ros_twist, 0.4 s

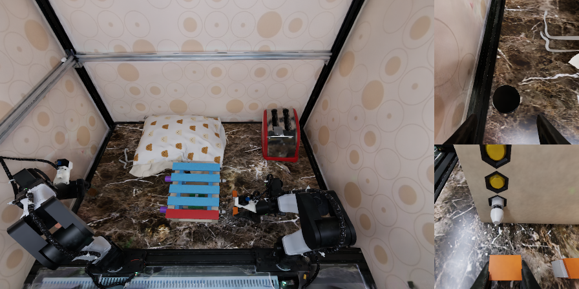R 179 -145 38, 8 86 -51, 100 -5 6, 31. L 254 506 128, 63 6 -77, 11 -99 1, 66. Camera -151 -56 866, 64 -1 -76, -1 -100 0

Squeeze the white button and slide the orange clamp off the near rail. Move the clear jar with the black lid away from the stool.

right_twist: {linear: {x: 0.002, y: -0.001, z: -0.029}, angular: {x: 0.00, y: 0.02, z: -0.01}}
right_gripper: {position: 0.026}
left_twist: {linear: {x: 0.000, y: 0.000, z: 0.000}, angular: {x: 0.00, y: 0.00, z: 0.00}}
left_gripper: {position: 0.066}
